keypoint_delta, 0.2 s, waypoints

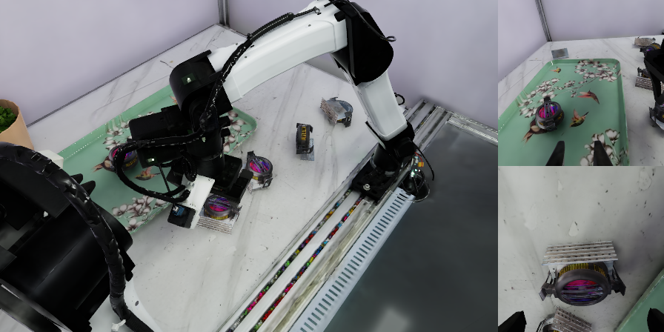R -64 558 424, 2 100 5, -93 0 36, 92. L -275 491 395, 44 16 88, 87 14 -46, 18. Camera 648, 1 75 66, 100 -1 0

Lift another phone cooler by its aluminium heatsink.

R501505487503500494492500492 L500500500504500498496499502
